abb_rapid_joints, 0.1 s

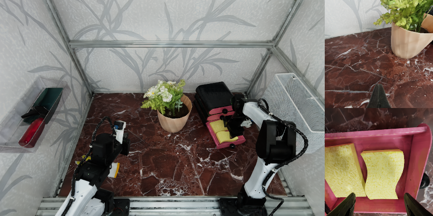R joints -3 110 83 -61 -1 76, 363 -319 79, 3 2 -100, -98 -18 -4, 71. L joints -15 37 28 -17 1 0, 264 224 208, 86 -27 -43, -30 -95 1, 0. Camera -131 57 882, 64 0 -77, 0 -100 0
T_ROB_R: MoveAbsJ [-2.5,110.1,82.7,-61.1,-0.8,76.2], vmax, fine, tool0;
T_ROB_R: g_MoveTo 71.4;
T_ROB_L: MoveAbsJ [-15.3,36.5,27.8,-16.7,1.4,0.0], vmax, fine, tool0;
T_ROB_L: g_MoveTo 0.0;

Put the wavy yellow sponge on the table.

T_ROB_R: MoveAbsJ [-2.2,110.2,81.8,-60.0,-0.8,76.4], vmax, fine, tool0;
T_ROB_R: g_MoveTo 72.2;
T_ROB_L: MoveAbsJ [-15.2,36.5,27.8,-16.7,1.6,0.0], vmax, fine, tool0;
